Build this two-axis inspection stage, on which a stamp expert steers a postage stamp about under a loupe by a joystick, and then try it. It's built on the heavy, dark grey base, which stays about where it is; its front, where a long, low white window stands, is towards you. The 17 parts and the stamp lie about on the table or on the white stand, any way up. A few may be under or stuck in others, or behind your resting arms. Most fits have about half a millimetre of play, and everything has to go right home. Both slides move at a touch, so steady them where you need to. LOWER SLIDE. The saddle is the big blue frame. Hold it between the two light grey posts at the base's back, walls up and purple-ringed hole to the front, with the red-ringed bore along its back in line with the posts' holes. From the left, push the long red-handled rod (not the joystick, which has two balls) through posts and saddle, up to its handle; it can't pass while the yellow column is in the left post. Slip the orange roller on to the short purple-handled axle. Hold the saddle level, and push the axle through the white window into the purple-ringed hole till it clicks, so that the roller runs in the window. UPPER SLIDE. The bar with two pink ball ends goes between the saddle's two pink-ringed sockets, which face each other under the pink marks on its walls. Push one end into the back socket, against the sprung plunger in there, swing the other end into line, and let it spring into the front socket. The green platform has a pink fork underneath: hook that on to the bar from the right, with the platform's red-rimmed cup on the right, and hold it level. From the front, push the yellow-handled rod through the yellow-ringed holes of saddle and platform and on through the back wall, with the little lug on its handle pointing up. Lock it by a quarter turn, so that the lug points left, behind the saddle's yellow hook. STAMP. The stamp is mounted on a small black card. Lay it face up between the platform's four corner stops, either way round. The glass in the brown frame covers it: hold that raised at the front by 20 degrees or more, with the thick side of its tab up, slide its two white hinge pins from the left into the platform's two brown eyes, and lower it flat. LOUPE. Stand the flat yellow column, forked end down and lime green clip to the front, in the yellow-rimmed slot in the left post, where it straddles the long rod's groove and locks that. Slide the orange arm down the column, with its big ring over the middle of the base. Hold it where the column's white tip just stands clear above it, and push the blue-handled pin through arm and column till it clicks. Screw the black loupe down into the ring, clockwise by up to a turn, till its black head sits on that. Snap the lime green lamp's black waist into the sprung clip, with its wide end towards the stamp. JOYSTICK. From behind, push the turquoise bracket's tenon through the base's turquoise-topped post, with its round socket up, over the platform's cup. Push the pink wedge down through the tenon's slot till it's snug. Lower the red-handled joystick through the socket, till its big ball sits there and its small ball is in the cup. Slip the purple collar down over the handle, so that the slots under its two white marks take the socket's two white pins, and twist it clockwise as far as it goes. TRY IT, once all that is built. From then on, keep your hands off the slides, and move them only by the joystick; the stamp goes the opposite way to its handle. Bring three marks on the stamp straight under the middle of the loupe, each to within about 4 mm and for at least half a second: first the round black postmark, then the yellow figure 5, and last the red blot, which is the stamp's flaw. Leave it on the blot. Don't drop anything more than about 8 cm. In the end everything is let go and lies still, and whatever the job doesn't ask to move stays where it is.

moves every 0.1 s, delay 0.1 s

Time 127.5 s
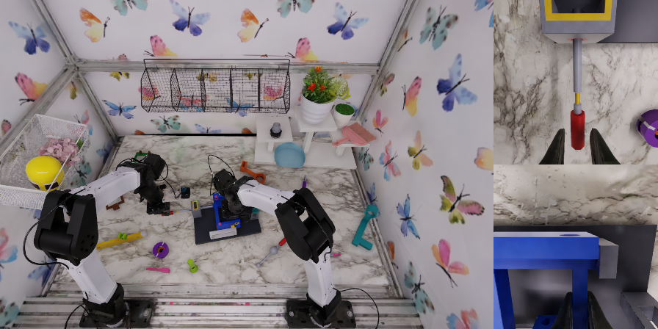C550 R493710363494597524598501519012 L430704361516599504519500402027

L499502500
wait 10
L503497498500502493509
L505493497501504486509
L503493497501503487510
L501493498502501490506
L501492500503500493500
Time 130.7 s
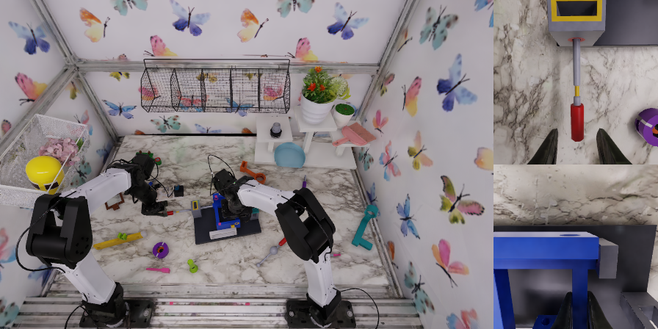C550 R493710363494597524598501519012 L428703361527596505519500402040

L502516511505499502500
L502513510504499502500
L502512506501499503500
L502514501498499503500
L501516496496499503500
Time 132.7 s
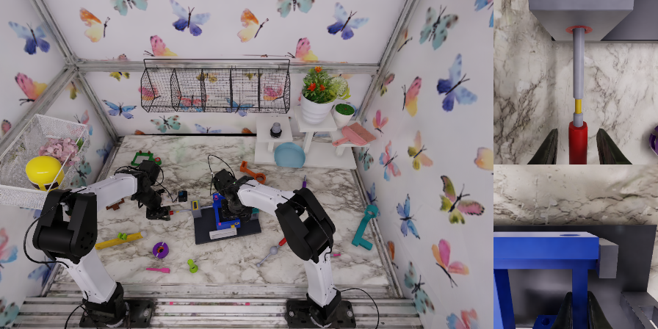C550 R493710363494597524598501519012 L429711361524597505520501402040

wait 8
L501499501500500500495
L501499500500500500495
L500500500500500500495
L500500499500500500495
L500500499500500500495
L500500499500500500495
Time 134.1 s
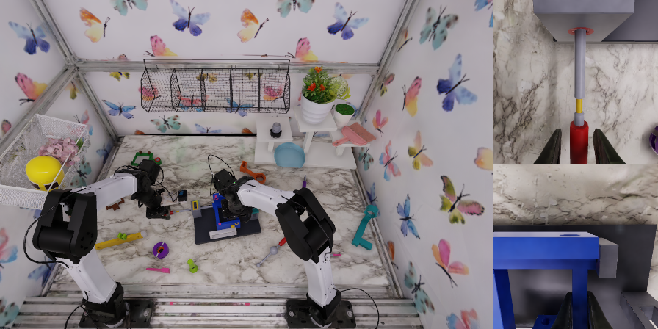C550 R493710363494597524598501519012 L429710362524597506520501402033

L500500499500500500495
L500500499500500500495
L500500499500500500495
L500500499500500500495
L500500500500500500495
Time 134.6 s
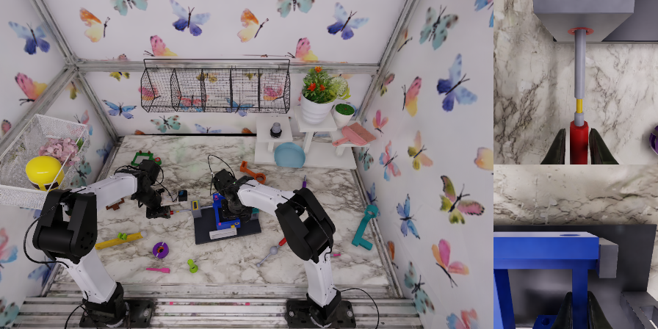C550 R493710363494597524598501519012 L429710362524597506520501402025

L500500499500500500495
L500500499500500500495
L500500499500500500495
L500500499500500500495
L500500499500500500495
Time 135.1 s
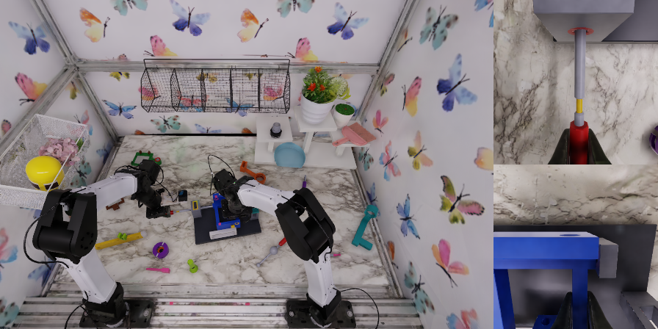C550 R493710363494597524598501519012 L429710362524597506520501402017

L500500499500500500495
L500500500500500500495
L500500500500500500495
L500500500500500500508
hold
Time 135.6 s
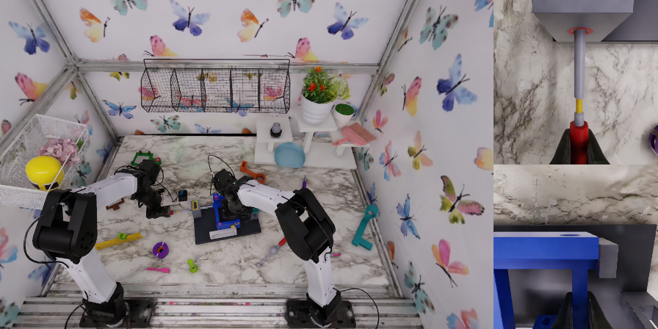C550 R493710363494597524598501519012 L429710361524597506520501402015

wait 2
L503500501501500499500
L505499503501501498500
L507499504
L510498505502501497500
L512497506502501496500
L513497507502501496500
L514497507502501496500
L517497508502501496500
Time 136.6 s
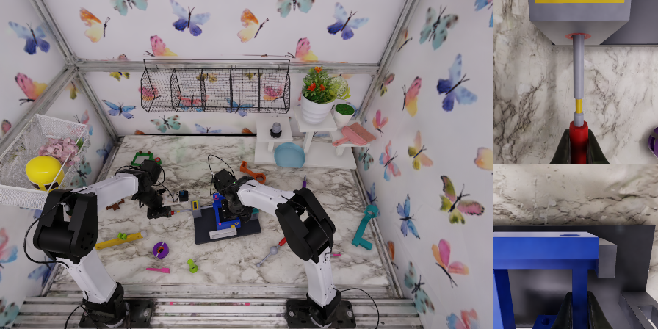C550 R493710363494597525598501519012 L430710361524597506520501402015

L518497508502501496500
L520497508502501496500
L520497508501501496500
L519497508501501495500
L521497509501500495500
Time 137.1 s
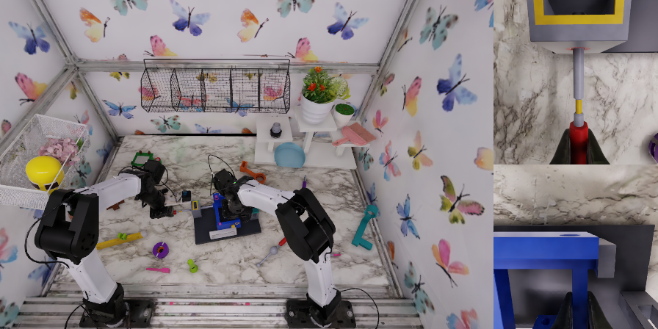C550 R493710363494597525598501519012 L432710362523597507519502402015

L523497509501501494500
L524497509500501494500
L526497509500501493500
L527497509500500492500
L524497509500500493500
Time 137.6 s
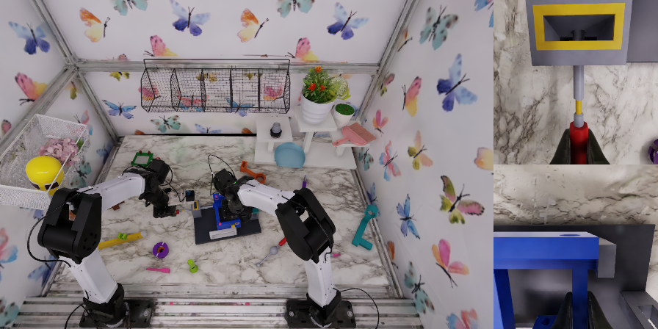C550 R493710363494597524598501519012 L435710362521597507519503402015

L523497509500500493500
L525497509500500493500
L524497508500500493500
L523497509500500493500
L524497509500501493500
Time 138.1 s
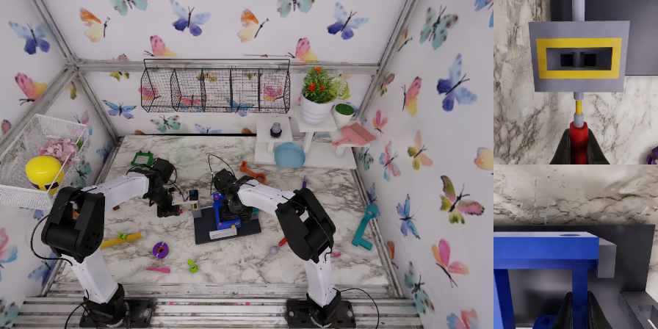C550 R493710363494597524598501519012 L438710363522597507519503402015

L524497509500501493500
L523497509500500493500
L522497509500500494500
L521497509501500494500
L522497509501500494500
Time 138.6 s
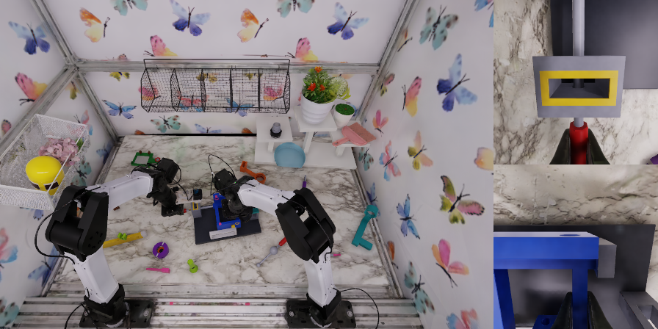C550 R493710363494597524598501519012 L441710364523597507519503402015

L523497508500500494500
L524497508500501494500
L525496509500501493500
L523496509501501492500
L524495510501501491500
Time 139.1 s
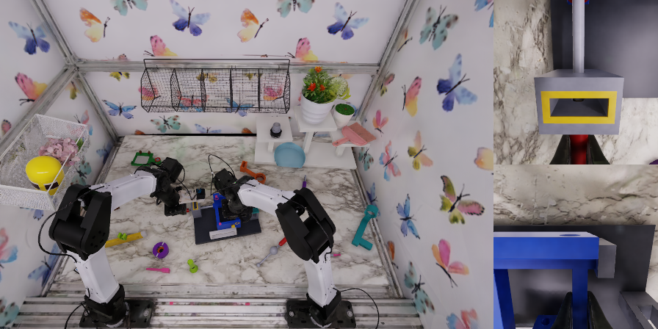C550 R493710363494597524598501519012 L444710364522597507519502402015

L527494511502502490500
L529493512503502489500
L531492513504503488500
L531491513504503488500
L531492513504503488500
L528492512503502489500
L525493511503502490500
L523494511502502491500
L520495510502501492500
L518496508501501493500
L517497508501501493500
L514498507500501494500
L512499505500501496500
L511499505499501496500
L511499505500500496500
L511499506500501496500
L511499506500501496500
L511499506500500496500
L512499506500501496500
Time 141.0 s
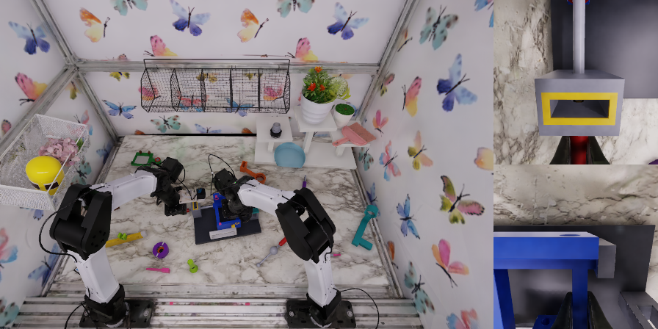C550 R493710363494597524598501519012 L444710364522597506520502402015

L511499505500501496500
L511499505501500496500
L510499505501500496500
L510499505502500495500
L510499505502500495500
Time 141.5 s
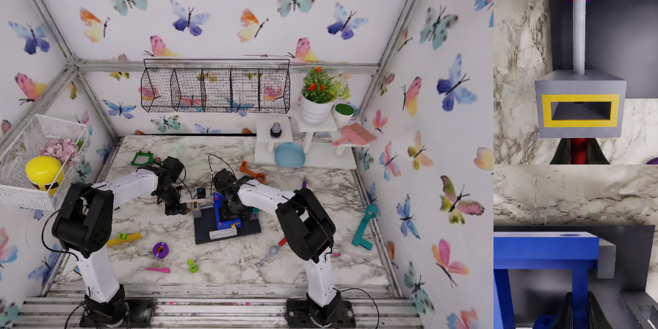C550 R493710363494597524598501519012 L444710364521598504520500402015

L507499504501500496500
L504500503501500497500
L503500502501500498500
L500501501501500499500
L497501500500500500500
L495502499
L496501499
L496502499
L496501499
L496502499
L496501499
L496501499
L496502499
L496502499
L497501499
L497501499
L497502498
L500501499
L504500500500501500500
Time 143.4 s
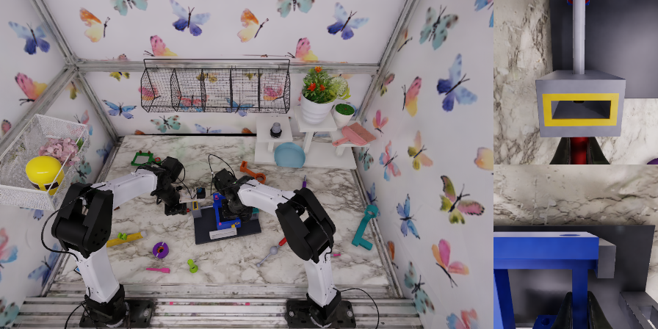C550 R493710363494597524598501519012 L444710364523597504520500402015

L505500501
L507499502501501499500
L510498503
L511498503501501498500
L513498504502502497500
L516497505502502496500
L517497506502502496500
L520497506502502496500
L522497507502502496500
L523496507502502496500
L526496508503502495500
L529495509503502494500
L530495509503503494500
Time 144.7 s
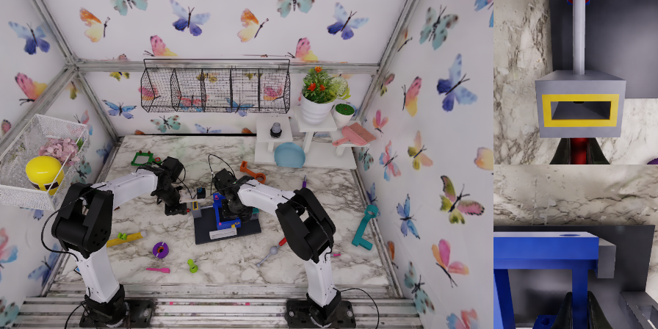C550 R493710363494597524598501519012 L444710364522597505520500402015

L532494510503503492500
L535492512504503490500
L536492512505504489500
L536492512505504489500
L536492512505504489500
L533493512504503490500
L530494511504503491500
L528494510503502492500
L525496509503502493500
L522497508502502495500
L522497508502502495500
L519498506501501496500
L516499505501501497500
L515499505
L516499505
L516499505
L516499505
L516499505
L516499505
L516499505
L516499505
L516499505
L512500504501501498500
L510500503
L508500502500500499500
L505501502
L502501501
L501502500500500500500
L501502500500500500514
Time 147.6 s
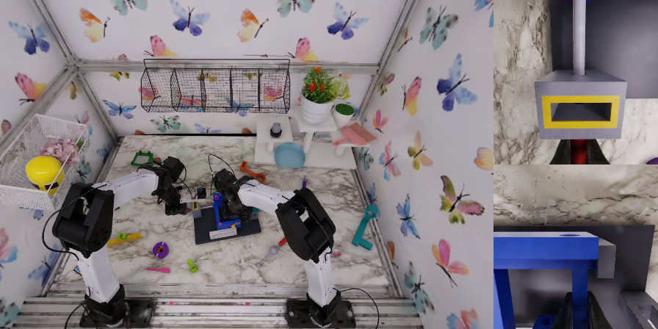C550 R493710363494597524598501519012 L444710364521598504520500402015

L501502500500500500512
L499501499500500501507
L497501498
L496501497499500503500
L496501498499500503500
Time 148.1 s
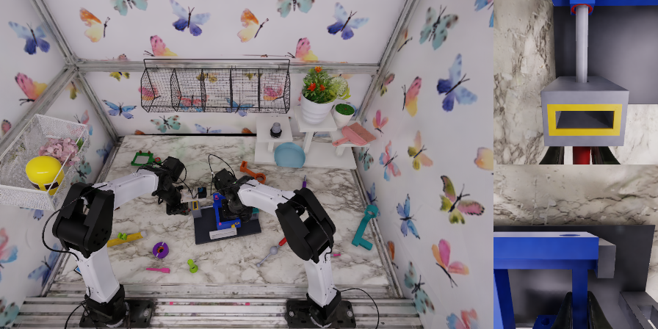C550 R493710363494597524598501519012 L445711365524597506520501402027

L496501498499500503500
L496501498499500503500
L497501499
hold
hold
hold
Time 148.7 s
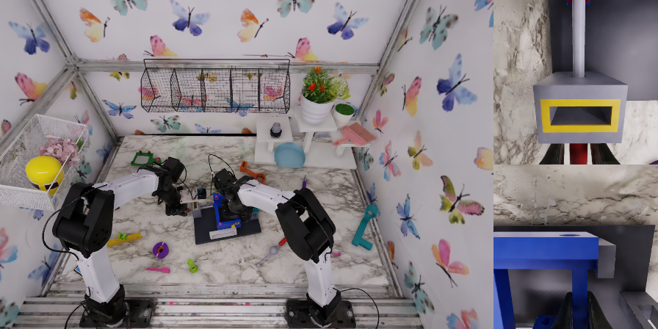C550 R493710363494597524598501519012 L444711364521598505520501402027

hold
L501499502
L501499502
L501499502
L501500502
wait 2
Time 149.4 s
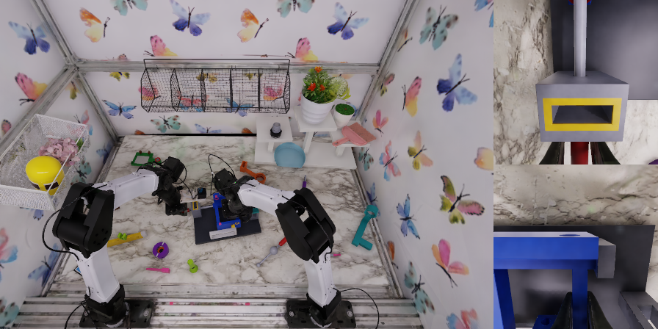C550 R493710363494597524598501519012 L444711365521598505520501402027

hold
L498490495498500500500
L495482489496501500500
L492474494499501497514
L490469500504500494514
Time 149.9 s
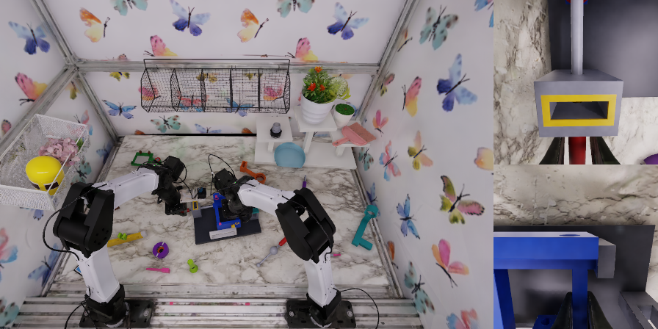C550 R493710363494597524598501519012 L444710364520598502519498402030

L494472502505500493508
L496477503505500494500
L500486500503501496500
L501490499502501496500
L500490500502501497500
